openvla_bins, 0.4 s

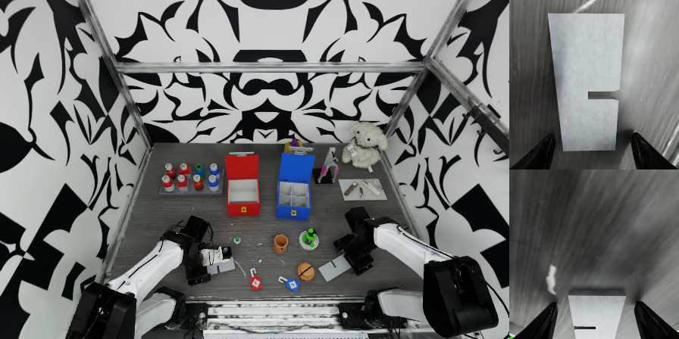R 322 322 869, -9 66 75, 47 69 -55, 72. L -174 343 847, 15 60 78, 24 75 -62, 72. Camera 892, 1 -63 -78

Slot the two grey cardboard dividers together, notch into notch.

128 128 128 128 128 128 204 128 128 128 128 128 128 204
